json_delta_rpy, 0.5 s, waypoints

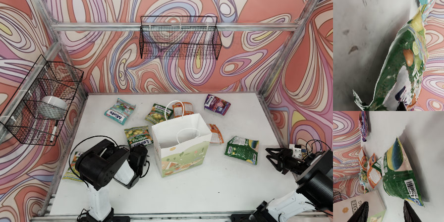R 269 -419 88, 73 50 -48, -39 -27 -88, 40. L 351 181 20, 88 -1 -47, 47 -2 88, 16. Camera -124 60 880, 64 -1 -77, -2 -100 0

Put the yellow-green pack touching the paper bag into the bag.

{"right": {"position": {"x": 0.1, "y": 0.1, "z": 0.2}, "grip": 0.42}, "left": {"position": {"x": 0.5, "y": -0.5, "z": 1.4}, "rotation": {"roll": -0.1, "pitch": -0.6, "yaw": -0.1}, "grip": 0.09}}
